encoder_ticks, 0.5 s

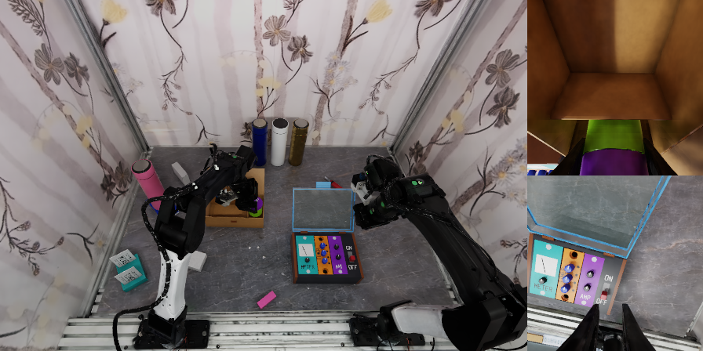R joints 14 76 78 -77 0 -1, 252 -239 211, 23 6 -97, 26 -97 0, 23. L joints -23 124 103 -61 21 -114, 393 77 79, -1 -36 -93, 100 -3 0, 51. Camera -116 62 882, 62 -2 -78, -1 -100 1
2204,2913,2930,1172,2048,2039,23,1791,3455,3219,1354,2282,751,51

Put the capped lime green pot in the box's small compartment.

2204,2913,2930,1172,2048,2039,23,1789,3471,3187,1393,2282,750,40
